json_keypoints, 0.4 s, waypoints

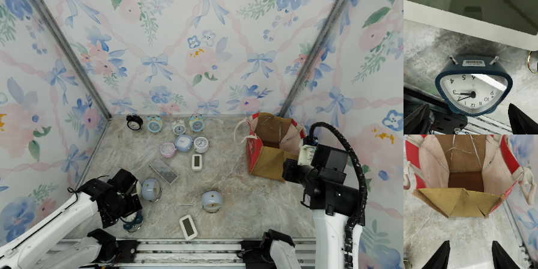R 230 -372 273, 67 -17 -72, -24 -97 0, 49. L 119 255 69, -3 2 -100, 51 -86 -3, 92. Camera -46 -48 796, 63 0 -78, 0 -100 0
{"right": {"points": [149.1, -352.3, 360.0, 238.1, -338.6, 273.4, 221.2, -406.0, 273.2]}, "left": {"points": [122.1, 253.5, 189.1, 147.2, 207.4, 67.5, 90.0, 303.4, 70.7]}}

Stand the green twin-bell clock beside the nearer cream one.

{"right": {"points": [149.1, -352.3, 360.1, 238.2, -338.4, 273.5, 221.2, -406.0, 273.3]}, "left": {"points": [142.6, 264.1, 158.3, 171.1, 216.4, 38.1, 114.2, 312.5, 38.4]}}
